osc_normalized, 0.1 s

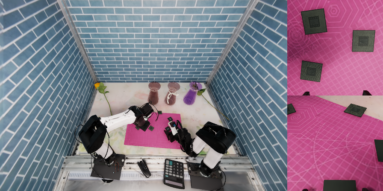R 248 -89 15, 69 54 -48, 61 -79 -1, 55. L 228 108 84, 20 -11 -97, -50 -87 0, 55. Camera -149 59 887, 63 7 -77, 10 -99 0

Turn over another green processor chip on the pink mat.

[-0.008, -0.003, -0.011, -0.008, 0.011, 0.000, -0.17, 0.000, 0.000, 0.000, 0.000, 0.000, 0.000, -0.20]
